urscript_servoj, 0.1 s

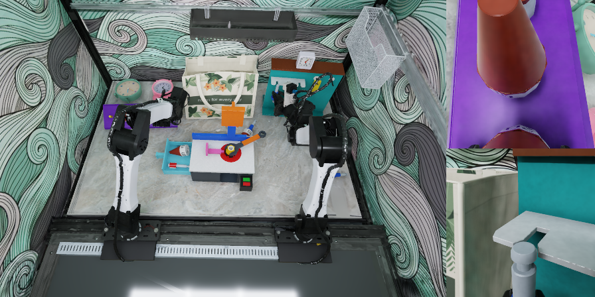R joints 0 122 56 65 -27 0, 537 -236 161, 90 44 0, 44 -90 0, 16. L joints -16 128 89 -31 -49 -110, 492 294 58, 42 66 -62, 83 -1 56, 56. Camera -194 -12 931, 51 0 -86, 1 -100 1
servoj([-0.0020, 2.1258, 0.9829, 1.1258, -0.4629, 0.0034]) # right
rq_move(211) # right
servoj([-0.2845, 2.2387, 1.5552, -0.5361, -0.8613, -1.9156]) # left
rq_move(104) # left

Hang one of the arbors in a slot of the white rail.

servoj([0.0054, 2.1317, 0.9938, 1.1208, -0.4507, 0.0035]) # right
rq_move(254) # right
servoj([-0.2885, 2.2293, 1.5482, -0.5467, -0.8628, -1.9214]) # left
rq_move(106) # left
